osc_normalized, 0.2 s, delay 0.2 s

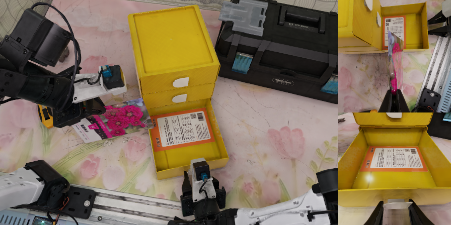R 102 -36 43, 85 32 -43, 35 -94 1, 38. L 150 183 239, 27 -44 -86, -93 -34 -11, 9. Camera -107 0 744, 47 7 -88, 16 -99 1

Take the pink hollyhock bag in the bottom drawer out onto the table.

[0.000, 0.000, 0.000, 0.000, 0.000, 0.000, 0.42, 0.115, 0.127, -0.200, -0.016, 0.060, 0.091, 0.90]
